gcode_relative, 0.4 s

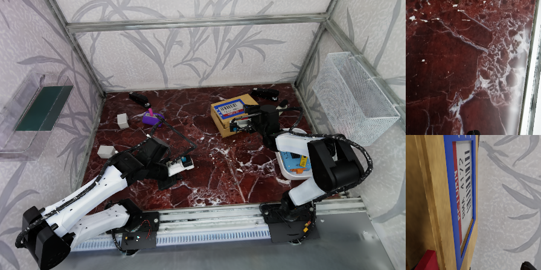R 409 -188 141, 88 28 -39, 38 11 92, 70. L 122 112 131, 11 -56 -82, -98 -20 0, 0. Camera -199 32 872, 57 -2 -82, -6 -100 -2

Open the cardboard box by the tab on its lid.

T1 G91 G1 X21.4 Y6.5 Z42.4 A-0.4 B1.2 C0.0 S69.1
